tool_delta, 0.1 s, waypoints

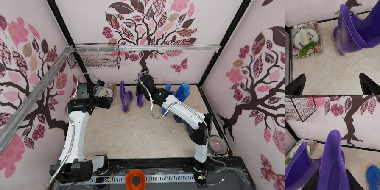R -3 546 553, -26 40 88, 96 7 26, 41. L -239 579 448, 17 70 69, 97 1 -24, 95. Camera 882, 0 77 64, 100 0 0

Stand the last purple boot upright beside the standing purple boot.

R471507523490497504459 L501500500499500500501
